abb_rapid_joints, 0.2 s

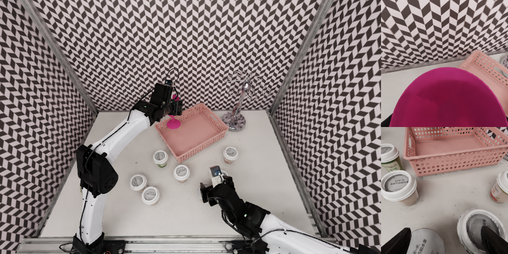R joints 51 51 18 -3 25 17, 229 -136 106, 78 30 -54, 36 -93 1, 87. L joints -30 127 125 -35 -16 -11, 559 44 234, 80 -14 -58, -18 -98 -1, 79. Camera -44 -55 793, 64 1 -77, 0 -100 -1
T_ROB_R: MoveAbsJ [51.1,51.0,18.4,-3.5,24.9,16.7], vmax, fine, tool0;
T_ROB_R: g_MoveTo 86.9;
T_ROB_L: MoveAbsJ [-29.6,127.0,124.9,-34.9,-15.7,-10.9], vmax, fine, tool0;
T_ROB_L: g_MoveTo 78.7;

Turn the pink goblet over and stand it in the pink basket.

T_ROB_R: MoveAbsJ [52.6,52.4,19.9,-4.3,25.8,17.9], vmax, fine, tool0;
T_ROB_R: g_MoveTo 87.9;
T_ROB_L: MoveAbsJ [-29.7,126.5,122.4,-32.6,-15.8,-10.9], vmax, fine, tool0;
T_ROB_L: g_MoveTo 75.7;
